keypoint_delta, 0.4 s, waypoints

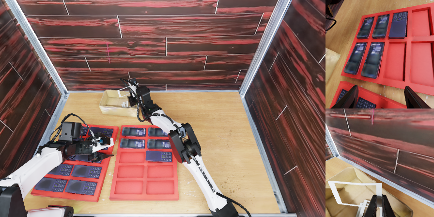R -182 737 728, -54 20 82, 84 0 55, 6. L -245 754 392, 71 63 32, 17 29 -94, 65. Camera 879, -1 77 63, 100 1 0

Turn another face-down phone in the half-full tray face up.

R500497500434497457566498543 L500500500499499504501502495
